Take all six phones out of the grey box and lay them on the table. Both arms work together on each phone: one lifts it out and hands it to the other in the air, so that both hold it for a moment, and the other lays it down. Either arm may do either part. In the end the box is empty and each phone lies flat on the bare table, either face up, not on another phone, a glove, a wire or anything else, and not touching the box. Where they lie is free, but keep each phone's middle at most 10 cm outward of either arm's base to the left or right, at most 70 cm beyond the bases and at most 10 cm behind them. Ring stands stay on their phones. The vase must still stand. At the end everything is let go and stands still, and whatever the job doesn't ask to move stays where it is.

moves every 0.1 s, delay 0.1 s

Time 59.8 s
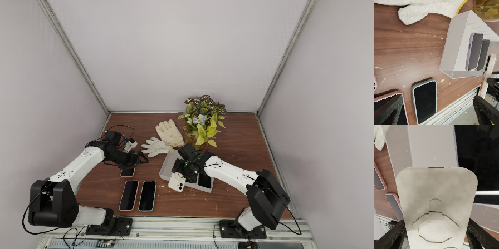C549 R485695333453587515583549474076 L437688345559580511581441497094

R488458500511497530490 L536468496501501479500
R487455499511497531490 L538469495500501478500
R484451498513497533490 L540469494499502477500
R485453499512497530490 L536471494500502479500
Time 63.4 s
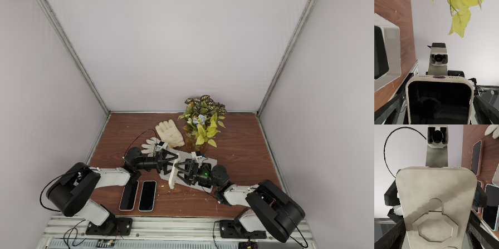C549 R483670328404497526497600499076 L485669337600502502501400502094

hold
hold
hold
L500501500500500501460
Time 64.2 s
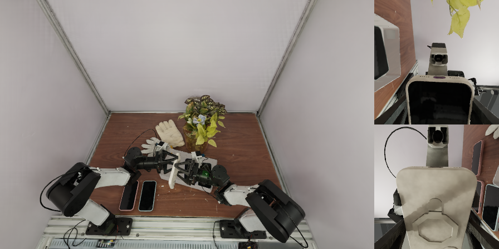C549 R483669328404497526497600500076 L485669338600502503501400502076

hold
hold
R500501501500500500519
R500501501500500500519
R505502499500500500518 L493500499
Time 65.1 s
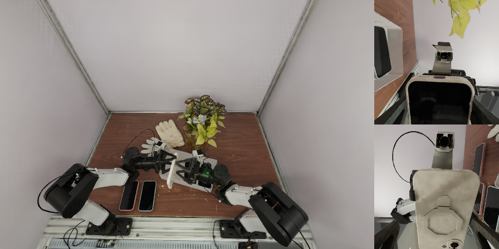C549 R486664329404495528496600505094 L480669339600505505505400502076

R514536491493499474500 L462507500501502519490
R508550495489499468500 L465512501500503524490
R505556498488500465500 L465515503499503525490
R506562499487500464500 L460521500496503526490
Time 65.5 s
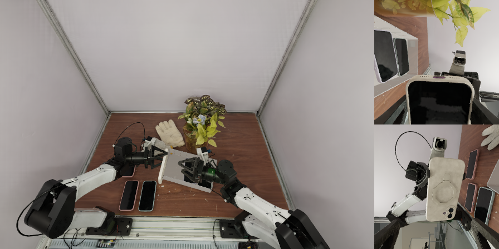C549 R488664328405511528514599508094 L469669345597524510524403496076

R508564499487501464500 L456524497495503526490
R509554496489501472500 L466521492495504520490
R509550496491501473500 L466521489494504518490
R511548497491501474500 L463519489495504517490
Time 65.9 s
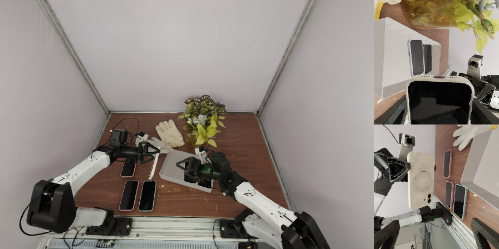C549 R489672330410534528536593503094 L458673349589544512544411496076

R509541499493500476500 L463512493496503515490
R511540501493501475500 L459510494498502515490
R512540500493500474500 L459510489497502515490
R512538499494500476500 L464509488496502514490
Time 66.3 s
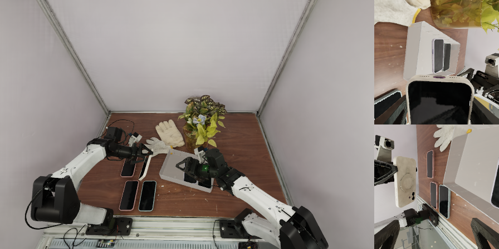C549 R490678332418551528553585500094 L446678350579560512560420496076

R513538500494500475500 L464511485496501514490
R515539499494501475500 L463514483496501514490
R514537500494501475500 L463515482496501513490
R516536500494501476500 L464516479497501514490
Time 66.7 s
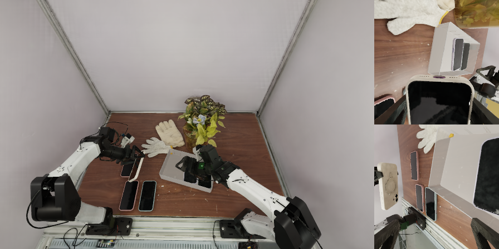C549 R491683334429565528568574499094 L434683349568572513573432496076

R516535500494501476500 L465518476497501513490
R517535500494501475500 L465521473497500514490
R515531497494500480500 L475515475496500509490
R516530496494500480500 L478517474497501509490
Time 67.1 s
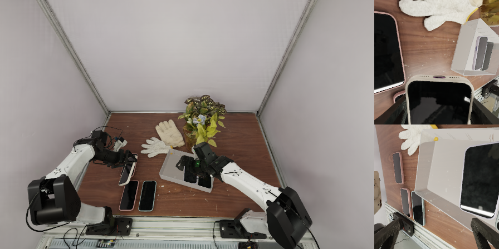C549 R493688338443578527580560497094 L420690346554583515584446497076

R518530497494500479500 L477520474497501510490
R517530499494501477500 L473526471497499512490
R516528496494500480500 L480518478498500509490
R518528496493501478500 L479518479499500511490
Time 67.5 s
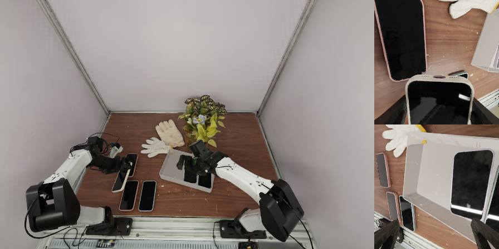C549 R494690340453584527587550497094 L414696340545588514589455498076

R520528497493501476500 L477520479500500513490
R519527498493501476500 L477521477500499513490
R520528496494501474500 L477521477499498515490
R522528494493501474500 L478518481500498515490
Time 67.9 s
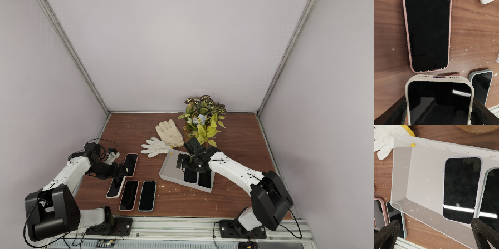C549 R495693343466590526593536496094 L407702335532594515595468497076

R522526493494501474500 L480517482500498515490
R522523492494501479500 L485511486499499510490
R522522491494501479500 L487510487499499510490
R522520491494501479500 L488509489499498510490
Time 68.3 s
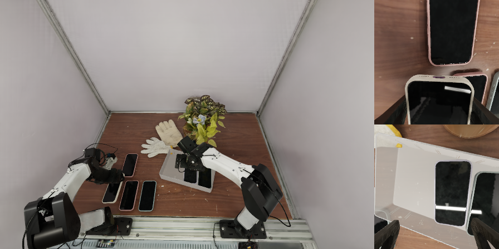C549 R497695344481595525598521495094 L401707332517597517599483497076

R520520491493501478500 L490509487499498510490
R520520490493501479500 L491508487498498509490
R521520489493501481500 L493507489498498508490
R521519488494502482500 L494507490498497507490
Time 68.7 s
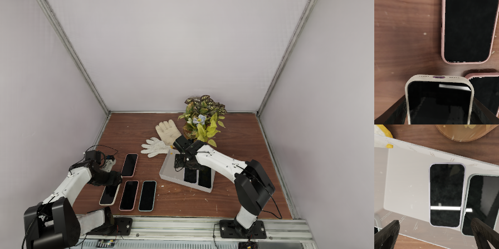C549 R497697346492597524599510496094 L397710330507598518600494497076

R521518489494502482500 L494507489498497507490
R520517489494502482500 L493507489499496507490
R519517490494502483500 L495506490499497505490
R520517488494502486500 L497504492498497503490
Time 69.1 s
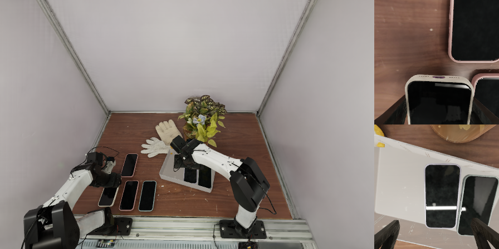C549 R498697346499597524600502496094 L396711328500598519600501498076

R519516488494502488500 L498503494498497501490
R518515487494502489500 L500502494498498500490
R518515487494502489500 L500502493498498500490
R517515488494502490500 L500502493498498500490
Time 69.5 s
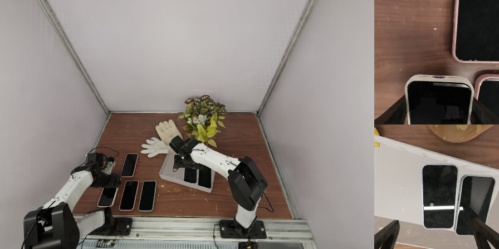C549 R498698346502597523600500495094 L395711329498598519600502498076

R515513489495501491500 L501502493498498499490
R511509491496501494500 L501502494
R508506494498500496500 L501501495
R505504496 L501501496
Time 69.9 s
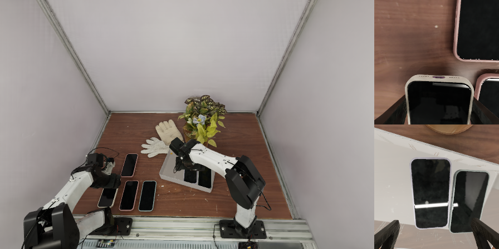C549 R501700344508598520600493494094 L395712328498598519600502500076

R503503497 L501501497
hold
hold
hold
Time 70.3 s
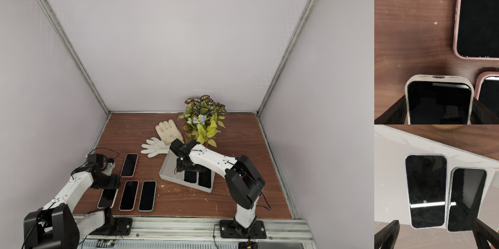C549 R502701343510598519599491494094 L395712327498598518600502500076

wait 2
R493510504 L500509501
R488520507500501501500 L500518501
R489529509 L500522501
R491531510 L499519505
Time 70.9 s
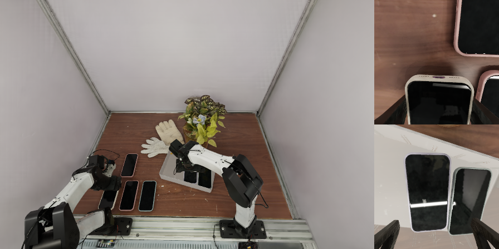C549 R501705343511598518599490495094 L396715325499599516600502500076

R494520509 L498510509503500501490
R494515510502501503500 L498504510503500501490
R494513511503501503500 L497504510503500501490
R496511509502500503500 L497504510503500501490
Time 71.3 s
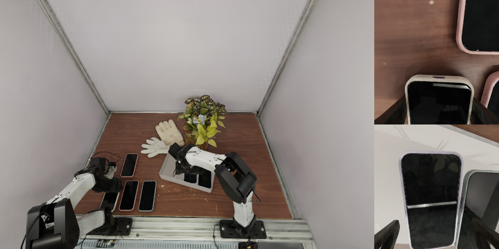C549 R500712344512598517599489495094 L396718324499599514600501500076

R497511507 L497503510503500501490
R497509507 L498503510504500501490
R496506508 L498503510504500501490
R495505507 L497504510503500501490
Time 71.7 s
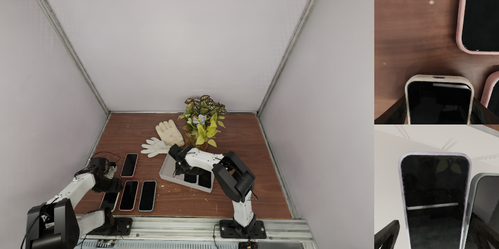C549 R500716345511598518599490494094 L396718324499599514600501500076

R493502507500500501485 L497503510503500501490
R490502508501500501485 L497503510504500501490
R488502508501500502492 L497502511505500502490
R485501509501501504500 L497502511504500502490
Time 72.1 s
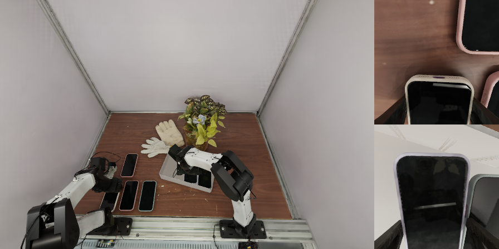C549 R501716345514597518599487494081 L396718324499599514600501500076

R482501510501501505500 L498503510504500501490
R481501510501500505500 L497503510504500501490
R483501509501500506500 L497502510504500501490
R486500507501500505500 L497503510504500501490
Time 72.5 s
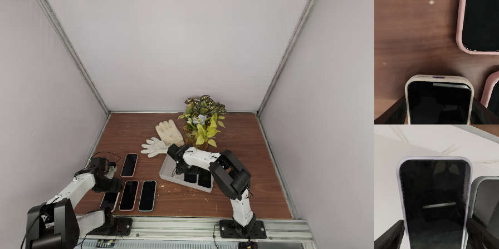C549 R500716346515597517599486494080 L396718324499599514600501500076

R486501506501500506500 L498503510504500501490
R486501507501500506500 L498503510504500501490
R486500506501500506500 L498503510504500501490
R486500506501500505500 L497503510504500501490
R488500506502500505500 L497503510504500501490
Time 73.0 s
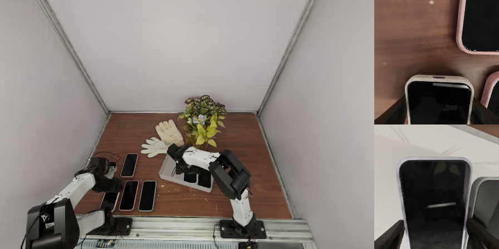C549 R499716347514597517599487494080 L396718324499599514600501500076

R490500504501500504500 L497503510504500501490
R493500502501500503500 L498503510504500501490
R496500501 L498503510504500501490
R498499500 L498503510503500501490
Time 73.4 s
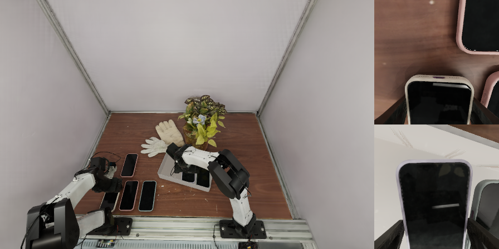C549 R497717348511598519599490493080 L396718324499599514600501500076

L497503510503500501490
L497503510504500501490
R501499499 L497502511504500502490
R501499499 L497502511504500502490
R501499499 L497503510504500501490
L497502511504500501490
L497502511504500501490
L498502511504500501490
L497502511505500501490
R501500499500499504500 L497502511505500501514
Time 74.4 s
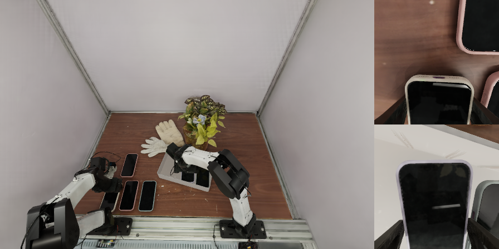C549 R496717348510598519599491493080 L396718324499599514600501500076

R501501500500497508500 L497502510504500501512
R501501500500497507500 L498503510504500502511
R501501500499498506500 L499501506
R501500500499499503460
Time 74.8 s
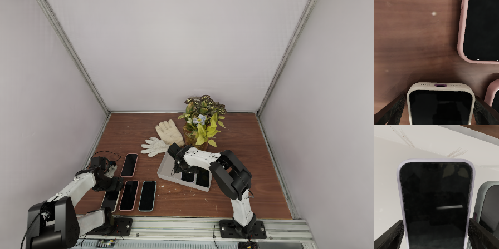C549 R496717348506598519600495495080 L395718327498598518600502500088

R502500500500499502460 L500501498
R503499500500499502460 L500501497
R503499500500499502460 L500501496
R503499500500500501460 L500501497
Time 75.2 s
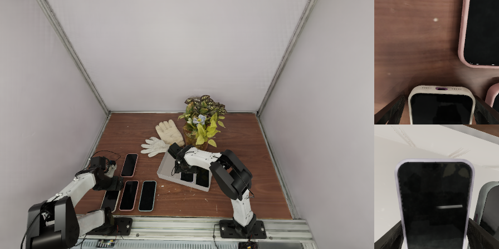C549 R496717348504598520600497495077 L395718328498598519600502501088

R502490500 L500492497
R502480502 L500483497
R503461503 L500468498498501496500
R503443504 L501455501500501492500
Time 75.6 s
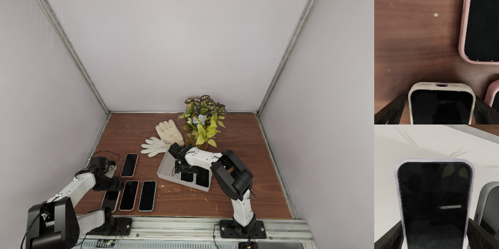C549 R495716348502599517600499496077 L395716326498599516600502501088

R504432501502501503490 L508452503500502485507
R506429494503501506490 L518458499499504479507
R507449481502502511490 L533465496497506474500
R504468474501503515490 L543469496497507471500
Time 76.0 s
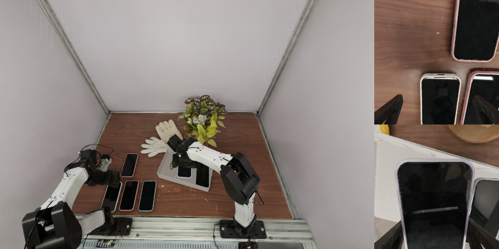C549 R492698348491597520600510497077 L396703329510598518599489502094

R500483473501504517490 L550470499498506471500
R495489477501504519490 L552470502499505473500
R489486487503504518490 L549472503499503476500
R485481492505504520490 L548472504499502477500
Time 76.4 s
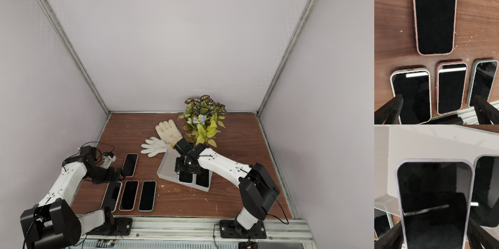C549 R494696339478596519597523495077 L407698329530594514595470498094

R484478495506504521490 L548471505499500476500
R486478496506504520490 L545472505499500478500
R487476497506504521490 L545470506499500477500
R486474500506504522490 L546469507499500477500
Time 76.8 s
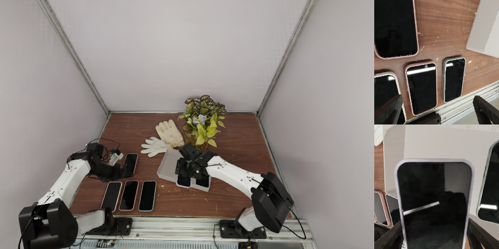C549 R491693334460589522590542493077 L421692330549587511587452496094

R487475501505504521490 L544469507500499478500
R487473503505504522490 L545468508500499477500
R487471503506504523490 L546467511501499477500
R489472504506505521490 L543467512502499478500
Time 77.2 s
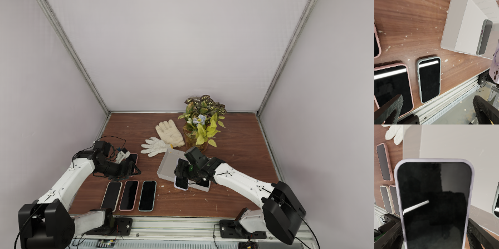C549 R489691331447581524583556492077 L432688330561579507579439498094

R488470503506505522490 L544465513502500477500
R487468504506505524490 L544463513502500476500
R487469504506504523490 L542464512502500477500
R487466504506504525490 L543465512502500475500
